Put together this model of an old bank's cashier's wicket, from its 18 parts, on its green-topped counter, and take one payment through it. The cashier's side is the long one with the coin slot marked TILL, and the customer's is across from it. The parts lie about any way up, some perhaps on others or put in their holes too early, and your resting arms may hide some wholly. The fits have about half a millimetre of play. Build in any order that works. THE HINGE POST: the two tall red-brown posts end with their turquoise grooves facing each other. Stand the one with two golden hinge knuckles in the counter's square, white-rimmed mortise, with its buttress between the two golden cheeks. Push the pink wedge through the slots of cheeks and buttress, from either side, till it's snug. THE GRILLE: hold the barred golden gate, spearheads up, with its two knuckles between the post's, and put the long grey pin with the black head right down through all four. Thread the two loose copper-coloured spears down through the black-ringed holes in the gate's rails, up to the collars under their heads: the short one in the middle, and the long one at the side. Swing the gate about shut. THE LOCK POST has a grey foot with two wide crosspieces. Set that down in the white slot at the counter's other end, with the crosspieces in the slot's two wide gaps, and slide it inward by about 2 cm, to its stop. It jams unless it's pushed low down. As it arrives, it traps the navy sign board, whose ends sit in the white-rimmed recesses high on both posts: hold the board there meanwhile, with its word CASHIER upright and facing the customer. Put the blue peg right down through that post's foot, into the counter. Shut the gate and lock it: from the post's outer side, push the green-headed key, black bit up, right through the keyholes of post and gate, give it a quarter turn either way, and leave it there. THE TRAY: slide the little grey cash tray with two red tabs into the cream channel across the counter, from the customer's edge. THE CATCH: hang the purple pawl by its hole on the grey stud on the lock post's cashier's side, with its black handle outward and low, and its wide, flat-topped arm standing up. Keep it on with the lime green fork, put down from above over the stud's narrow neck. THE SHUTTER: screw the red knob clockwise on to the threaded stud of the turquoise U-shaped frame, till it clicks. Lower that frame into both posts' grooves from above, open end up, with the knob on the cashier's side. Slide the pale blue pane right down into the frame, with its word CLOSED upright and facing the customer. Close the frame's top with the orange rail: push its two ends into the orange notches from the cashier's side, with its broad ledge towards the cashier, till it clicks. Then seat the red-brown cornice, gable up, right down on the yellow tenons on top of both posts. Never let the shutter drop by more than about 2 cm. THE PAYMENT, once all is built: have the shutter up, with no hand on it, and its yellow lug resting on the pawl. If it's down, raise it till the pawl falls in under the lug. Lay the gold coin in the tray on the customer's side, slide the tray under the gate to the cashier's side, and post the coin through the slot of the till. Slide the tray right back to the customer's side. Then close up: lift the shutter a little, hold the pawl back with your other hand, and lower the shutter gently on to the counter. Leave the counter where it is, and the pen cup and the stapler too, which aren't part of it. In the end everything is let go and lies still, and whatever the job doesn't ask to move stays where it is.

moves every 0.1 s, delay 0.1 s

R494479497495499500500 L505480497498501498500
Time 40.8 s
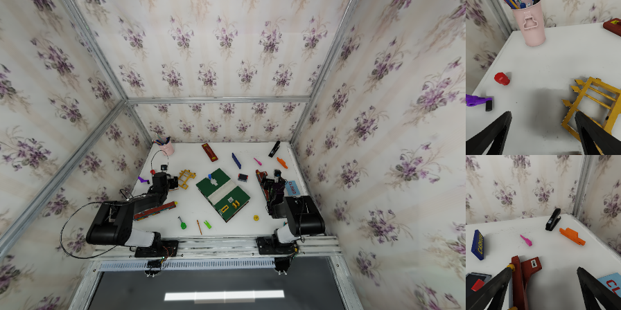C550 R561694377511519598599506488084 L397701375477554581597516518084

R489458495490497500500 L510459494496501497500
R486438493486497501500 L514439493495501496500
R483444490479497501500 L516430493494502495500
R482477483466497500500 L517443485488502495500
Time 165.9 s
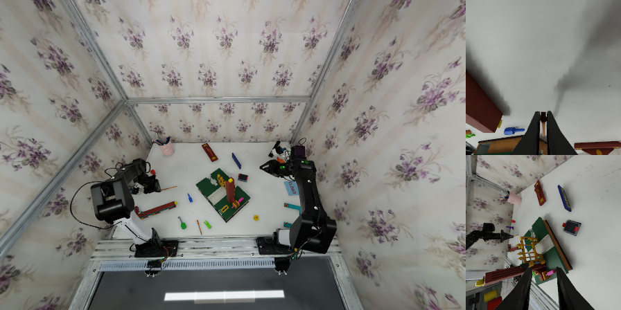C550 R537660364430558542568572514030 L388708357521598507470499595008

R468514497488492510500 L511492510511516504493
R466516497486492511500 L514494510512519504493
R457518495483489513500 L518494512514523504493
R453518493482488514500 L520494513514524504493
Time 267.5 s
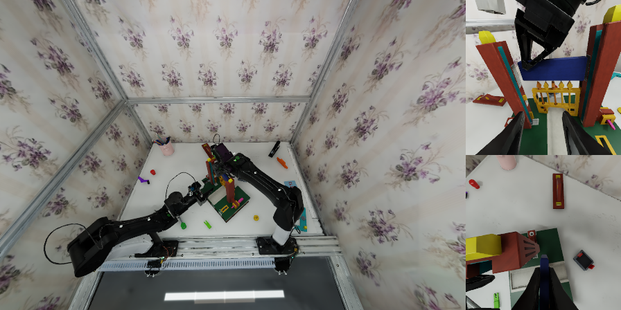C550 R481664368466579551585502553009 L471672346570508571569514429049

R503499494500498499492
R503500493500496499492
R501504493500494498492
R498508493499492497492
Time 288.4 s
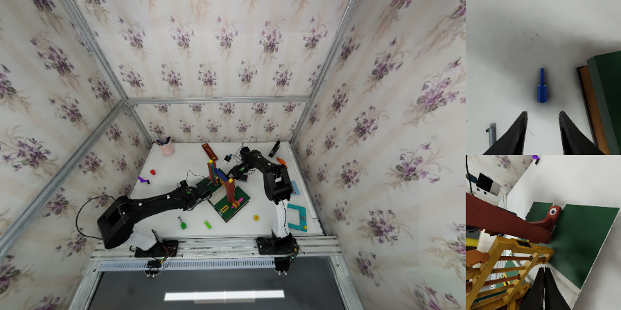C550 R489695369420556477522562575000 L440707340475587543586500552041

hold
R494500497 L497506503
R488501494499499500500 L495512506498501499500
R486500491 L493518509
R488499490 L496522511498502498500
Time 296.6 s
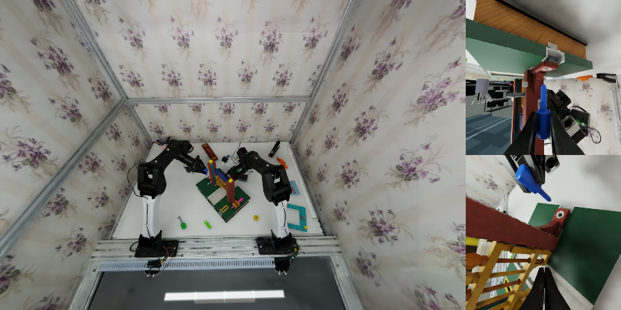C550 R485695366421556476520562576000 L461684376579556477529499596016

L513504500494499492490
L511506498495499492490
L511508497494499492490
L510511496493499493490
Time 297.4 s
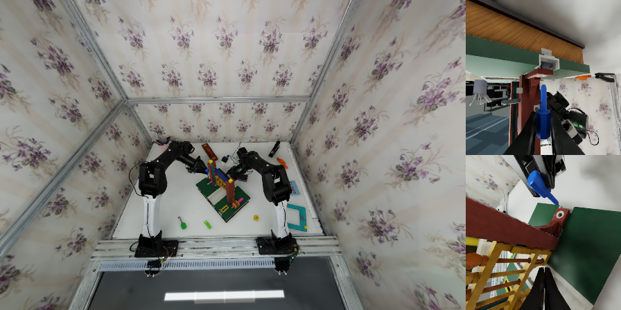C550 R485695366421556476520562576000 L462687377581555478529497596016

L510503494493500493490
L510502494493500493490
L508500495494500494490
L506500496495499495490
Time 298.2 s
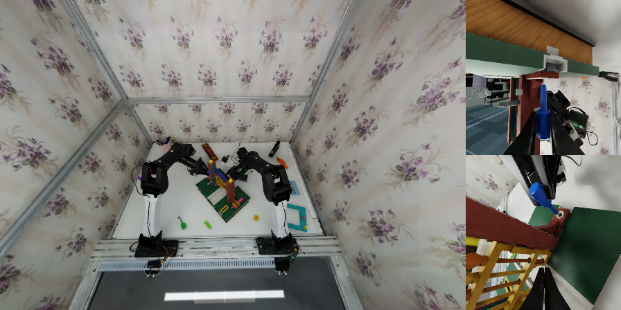C550 R485695366421556476520562576000 L465689376584548475528502596016

L499498501
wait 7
L499500500501502501490
L499502500502503501490
L500502500503504501490
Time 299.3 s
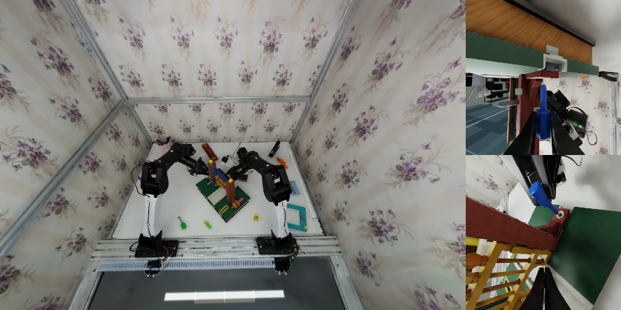C550 R485695366421556476520562576000 L465688376584548475528501596016

L499505500502505502490
L499508500501504502490
L499512499499504502490
L499516497498503502490
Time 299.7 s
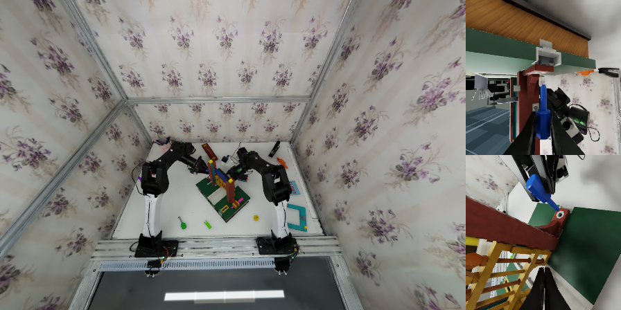C550 R485695366421556476520562576000 L465687377584548474531498595016

L499516498498502502490
L499515498499502502490
L500516498499502502490
L499516498499502502490
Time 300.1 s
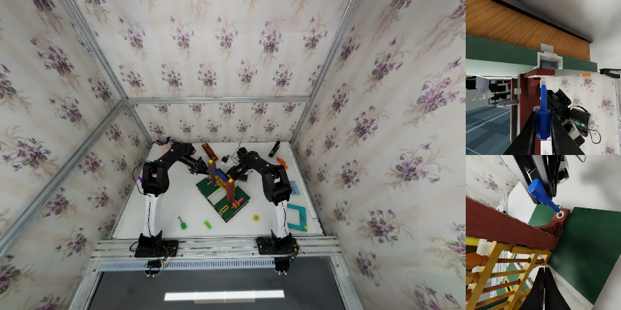C550 R485695366421556476520562576000 L465688377584548474531498595016

L500515499499502502490
L500514499499501502490
L500514499498501502490
L500514499498501502490
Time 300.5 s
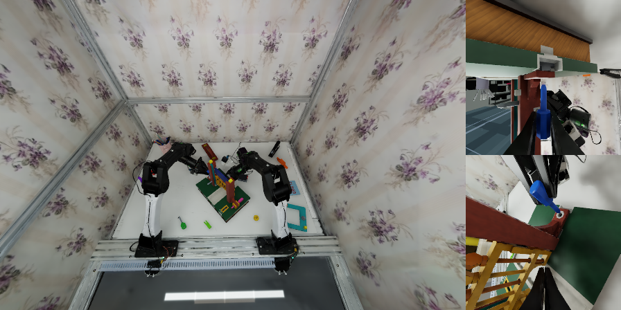C550 R485695366421556476520562576000 L465689376584548474531498595016

L500512499499502502490
L500511499
L500508499
L500502499
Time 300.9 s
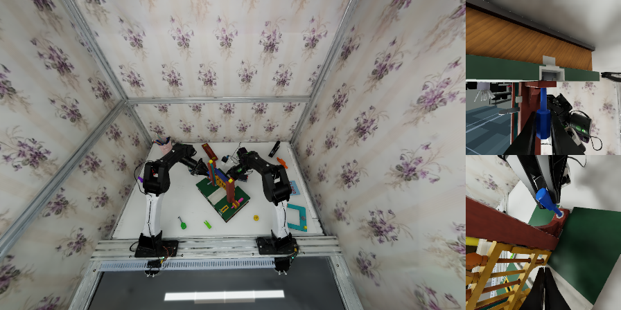C550 R485695366421556476520562576000 L465692376583549472532500595016

L500499500
hold
hold
L500498500
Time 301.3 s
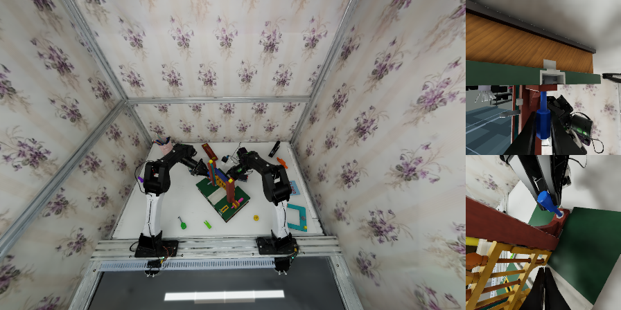C550 R485695366420556476520562576000 L465692376582550472533499594016

L500498500
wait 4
L500503500499499500490
L500507500
L500511500
L500514500
L500514500
L500514500498499500490
L500515500
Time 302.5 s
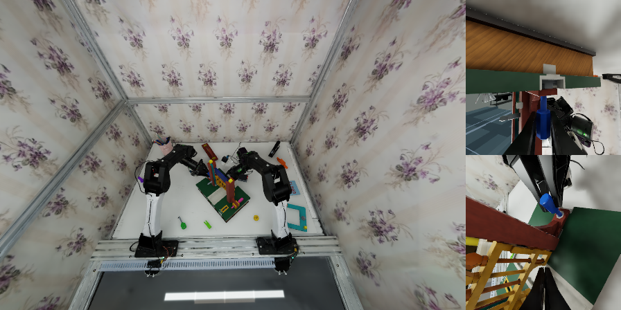C550 R485695366420556476520562576000 L465694376582550472533499594016

L500515500497498500490
L500516500497498500490
L500515500
L500513500
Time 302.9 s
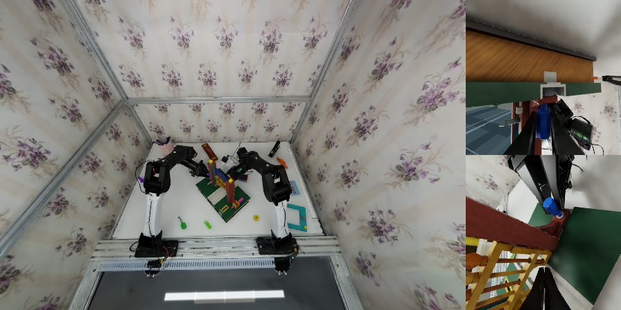C550 R485695366420556476520562576000 L465696376582550472532499595016

L500511500
L500509500
L500508500
L500508500
L500508500
L500507500
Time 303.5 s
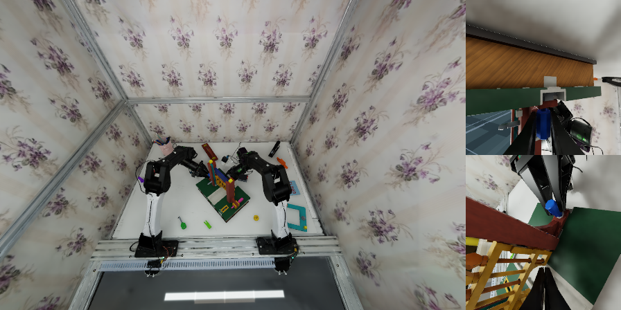C550 R485695366420556476520562576000 L465697376582550472532500595016

L500505500
hold
hold
hold
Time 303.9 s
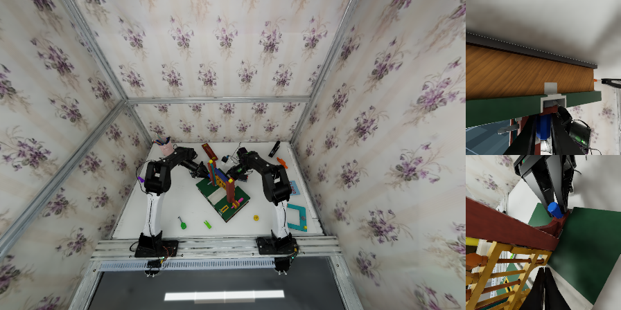C550 R485695366420556476520562576000 L465699376583549472531501595016

L500501500500500500514
L500501500500500501512
L500501500500500501510
hold
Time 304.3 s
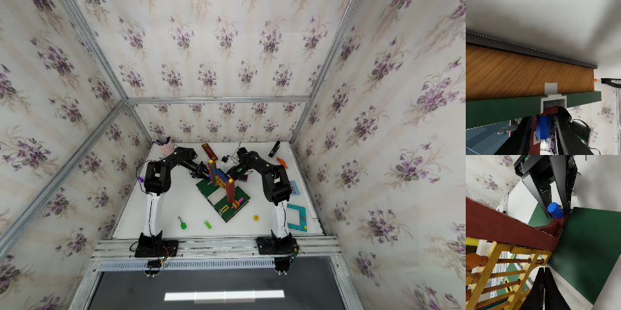C550 R485695366420556476520562576000 L465699376583548472531502595028

hold
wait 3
L489494504501501500500
L478489508
L471482508502501500519
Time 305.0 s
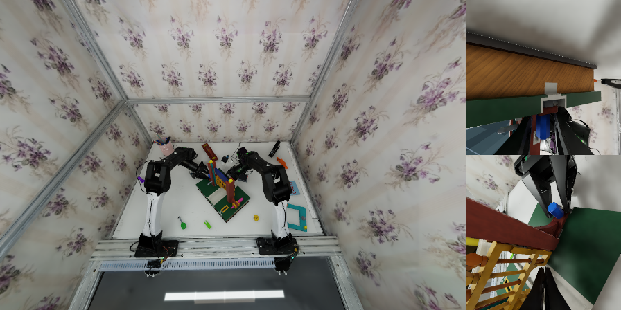C550 R485695366420556476520562576000 L464699376583549472532501595028

L467476506501501500519
L475465489504504501510
L487457473507508502500
L493449455511513504500
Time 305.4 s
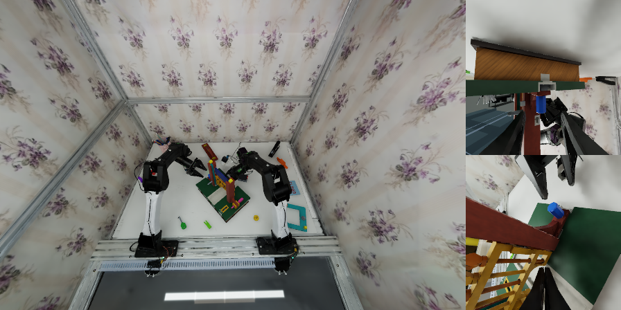C550 R485695366420556476520562576000 L455695378581552472533499594046

L496435447517516505500
L496434445521518505500
L495443445520519505500
L493460448518519505500
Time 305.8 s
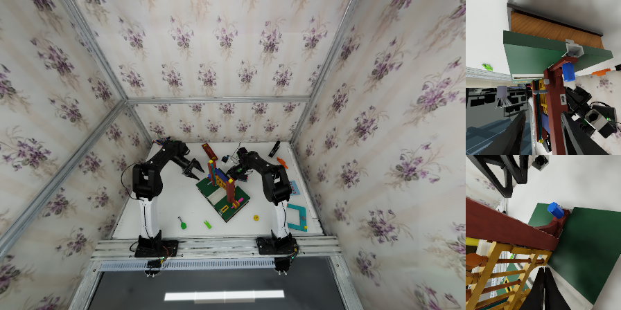C550 R485695366420556476520562576000 L455680365574561471546487588046

L493471451517519505500
L492477452516520505500
L492477454517521505500
L492479456517521504500
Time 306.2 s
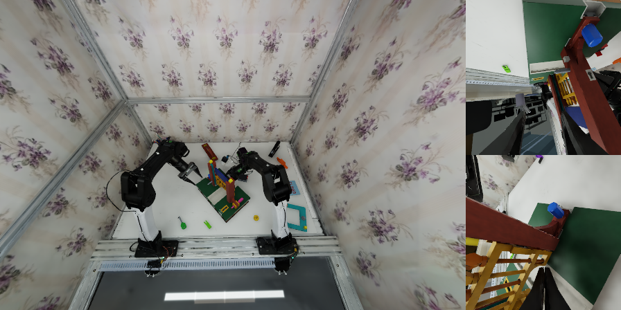C550 R485695366420556476520562576000 L454673352564571469563476574046

L491481456517522504500
L490485458516522504500
L490487460516523504500
L490489462515524504500
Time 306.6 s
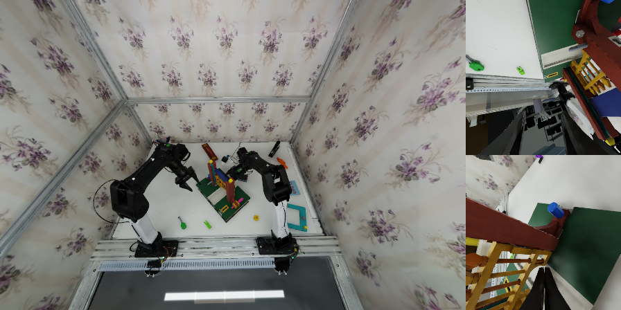C550 R485695366420556476520562576000 L453670339552580470579468552046

L489490463515524503500
L489492465514525503500
L488493466514525503500
L488493468513525503500
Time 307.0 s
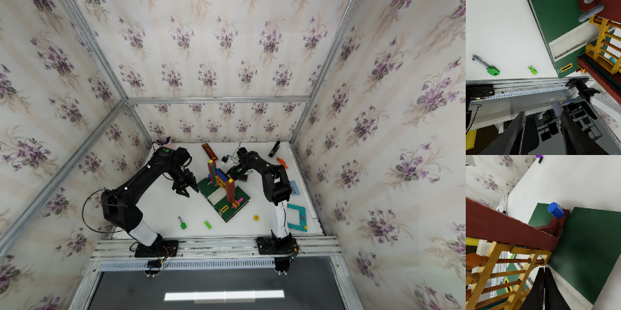C550 R485695366420556476520562576000 L452670331543585470589466531046

L488495469513526502500
L487495471512526502500
L487496473511526502500
L490495480508519501500
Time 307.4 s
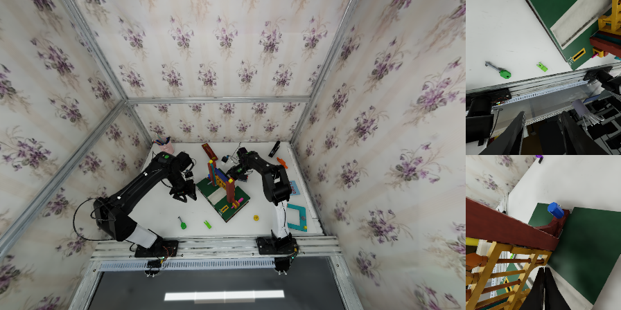C550 R485695366420556476520562576000 L450670323532590471594468504046

L490495482507518501500
L490495482507517501500
L490495482507517501500
L491494484505513500500
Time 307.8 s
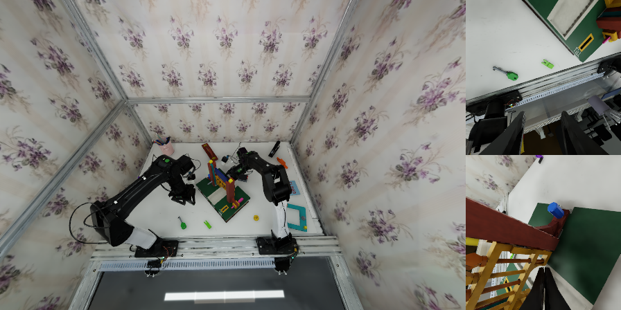C550 R485695366420556476520562576000 L449671319525593473594470486046

L491494486505513500500
L491495486504513500500
L492495484504515500500
L491495484505515500500
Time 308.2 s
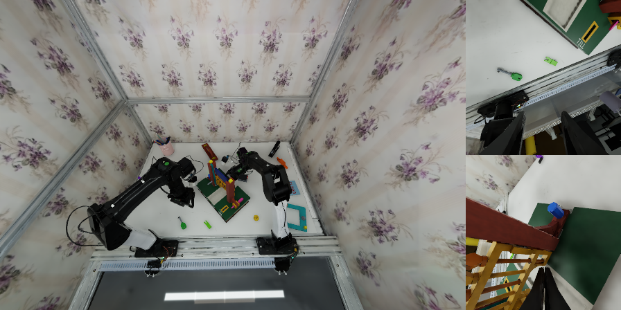C550 R485695366420556476520562576000 L448672317521594474592472474046

L492494486504511500500
L493494489502507499500
L494493492501504499500
L495494493501503499500
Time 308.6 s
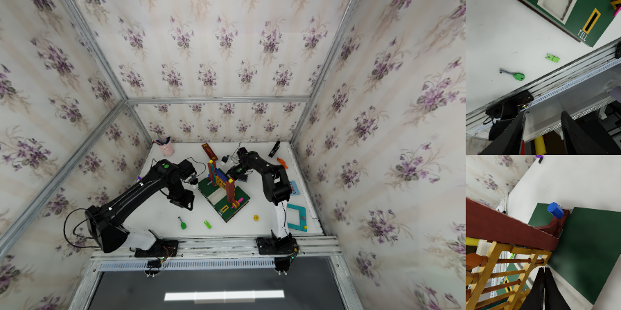C550 R485695366420556476520562576000 L447672315518595475590474465046

L495493493501503499500
L495493493500503499500
L495494493
L496495493
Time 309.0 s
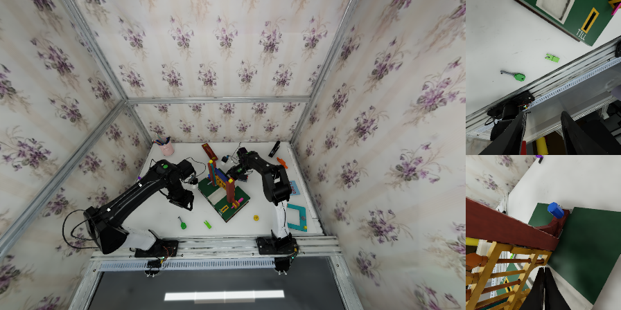C550 R485695366420556476520562576000 L447672315519595476589473463046

L496497493
L496498494
L496498494
L496498494497499501500
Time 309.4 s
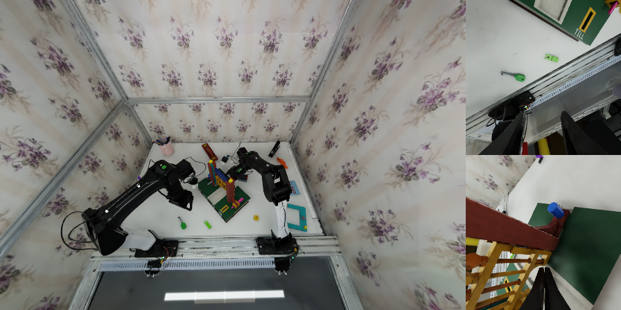C550 R485695366420556476520562576000 L446671314519595477588473461046

L497498493497500501500
L497498493497500502500
L497498493497500502500
L496498494497499502500
L496498494497499502500
L496498494497499502500
L496498494497499502500
L494500489499507502500
L492502484501515503500
L489504480503521504500
L486508479504525506500
L483511480504526508500
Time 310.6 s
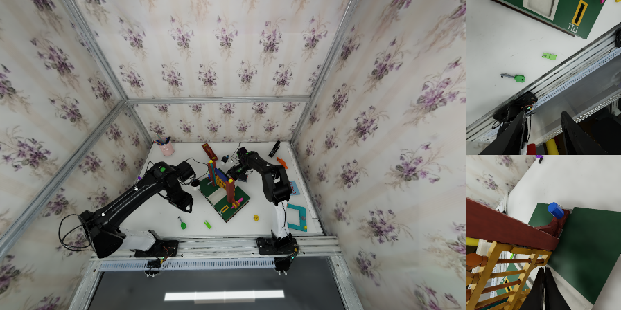C550 R485695366420556476520562576000 L447670312518596479582474450046

L482512482504527509500
L482512484504527509500
L481511485504528508500
L481511486503528508500
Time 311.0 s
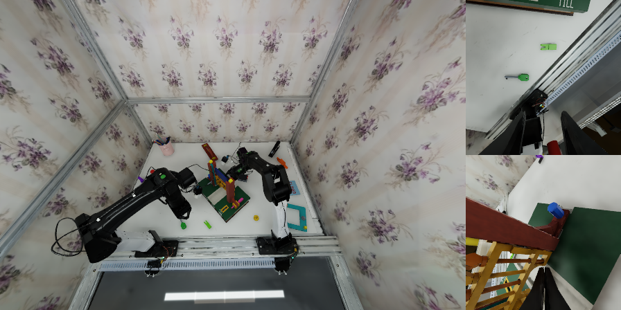C550 R485695366420556476520562576000 L445672307510598482567480429046

L481511487503528509500
L481511487503528509500
L480512487502528510500
L479512488502528510500
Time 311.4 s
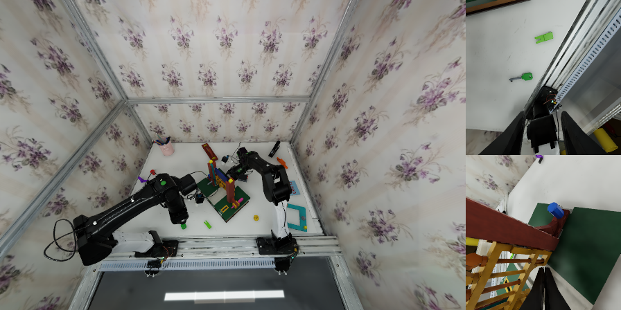C550 R485695366420556476520562576000 L442675303501599485543486411046

L479511489502528510500
L479511490501528510500
L479511490501528510500
L478512491500528511500
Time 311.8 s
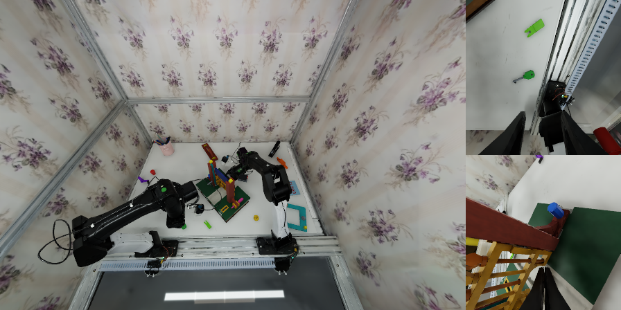C550 R485695366420556476520562576000 L440677300495599489522490403046

L477512491500529511500
L477512492500528512500
L476512492500529512500
L477512494500528512500
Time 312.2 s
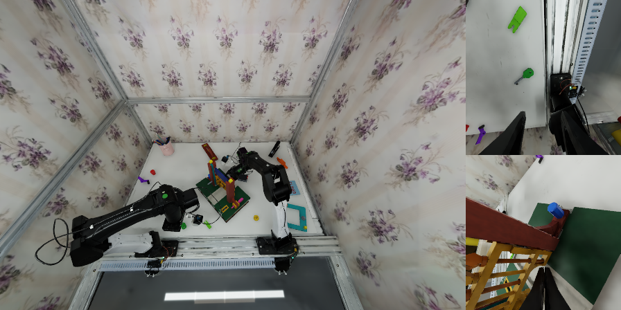C550 R485695366420556476520562576000 L436680298487599492496492400046

L477513495500528512500
L482515498501528511500
L487517501502529509500
L493519505504529506500
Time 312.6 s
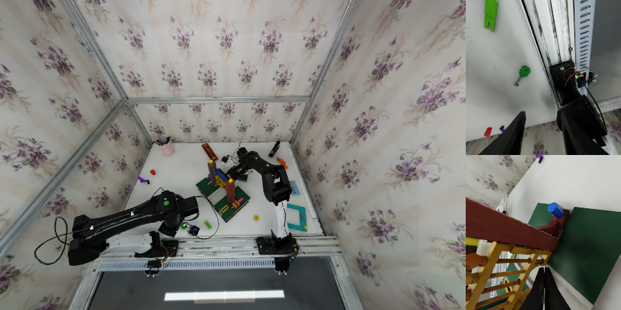C550 R485695366420556476520562576000 L432683296478598497470491405046

L499521509505529503500
L507524513507528500500
L516527517508528497500
L525531520509527494500
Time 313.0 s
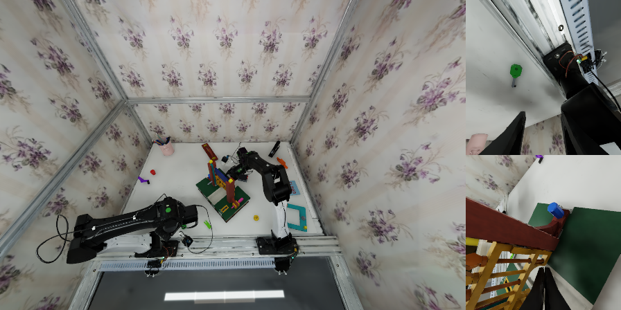C550 R485695366420556476520562576000 L426687295468595503447485417046

L534534523511527490500
L539535524512524487500
L541534524512521485500
L541529523511517484500
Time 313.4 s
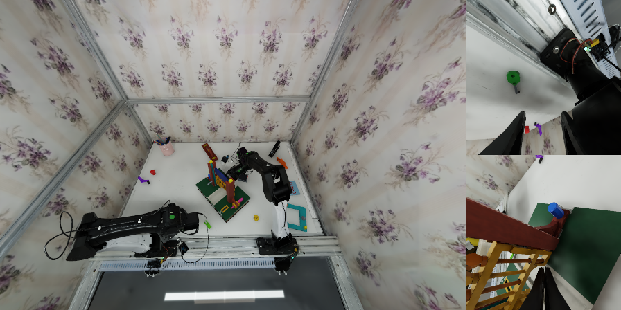C550 R485695366420556476520562576000 L426694296466593513429483432046

L538526521510512484500
L536523519509508485500
L533521518508505485500
L532520517507504486500
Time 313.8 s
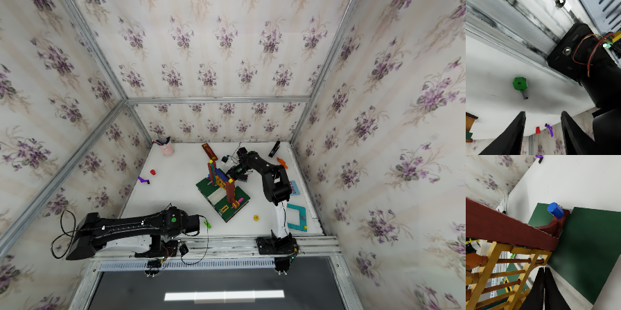C550 R485695366420556476520562576000 L427699299469593519422486439046

L530520516507503486500
L529519516507502487500
L528518516507502487500
L528516516507501487500
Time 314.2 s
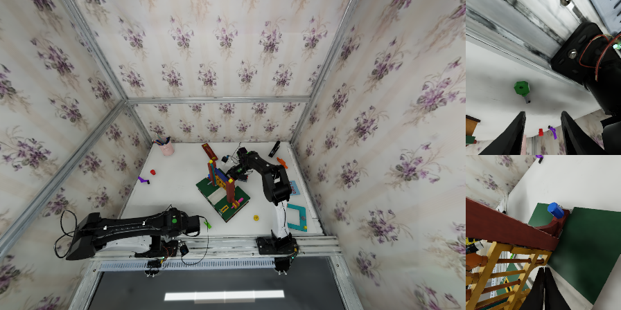C550 R485695366420556476520562576000 L428702300470593520421487441046

L528514515506501487500
L528512515506501487500
L528511514506501488500
L528511513506501488500
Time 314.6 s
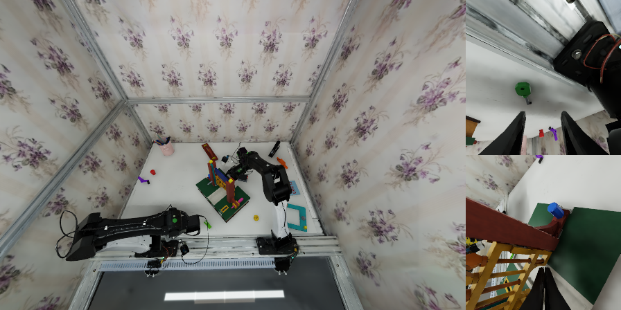C550 R485695366420556476520562576000 L428703300471594520420488441046

L527511513506501488500
L527510512506501488500
L526507511506501488500
L525505510505501489500
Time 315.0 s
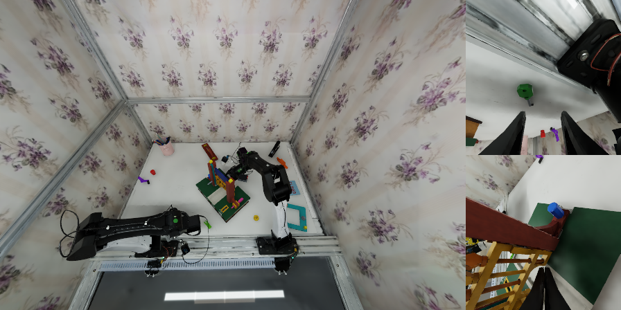C550 R485695366420556476520562576000 L429705301473593523420491441046

L522504508504500490500
L518503506503500492500
L514502504502500493500
L510501502501500495500
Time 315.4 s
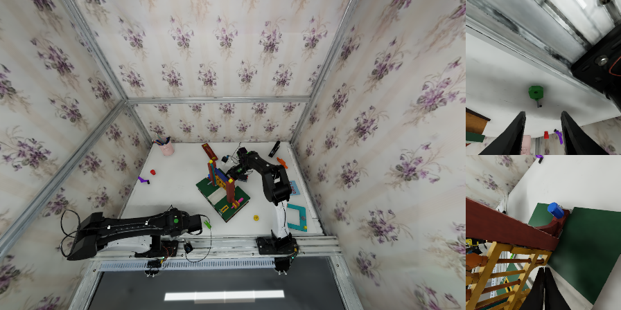C550 R485695366420556476520562576000 L433706303478594525419497441046

L506500501500500497500
L503500500
hold
hold
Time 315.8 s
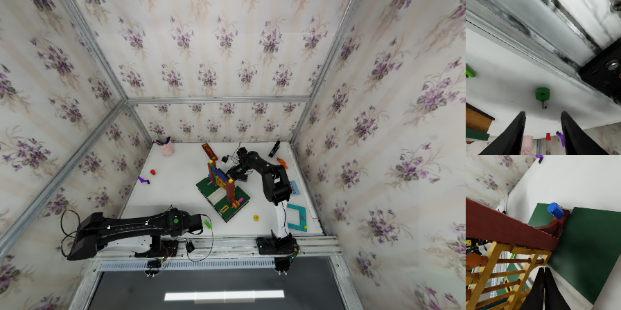C550 R485695366420556476520562576000 L435706304481595526419500441046

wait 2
L498506502498500499500
L497513505497500498500
L496519507496500497500
L499519506496501496500
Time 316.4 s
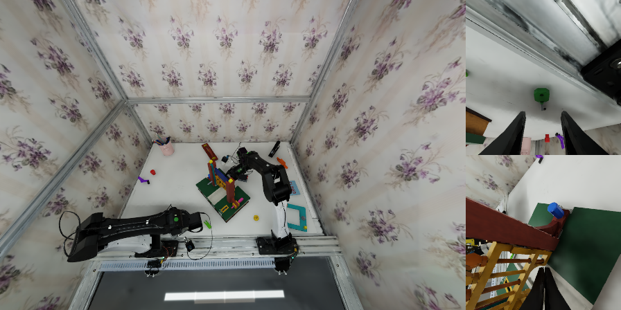C550 R485695366420556476520562576000 L433708305480595525420499440046

L504514504497501496500
L506512503499502496500
L505511502499502497500
L502512501
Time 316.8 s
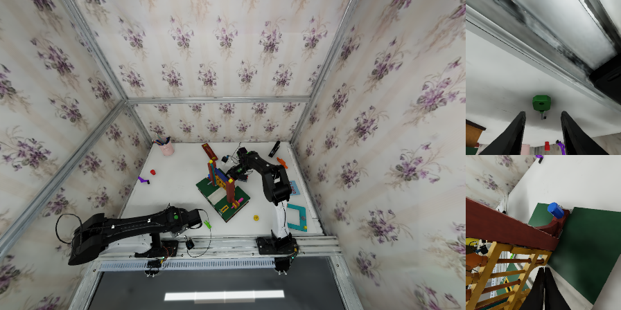C550 R485695366420556476520562576000 L432713307482596523420499440046

L501511502
L502511501
L502511501
L502509501
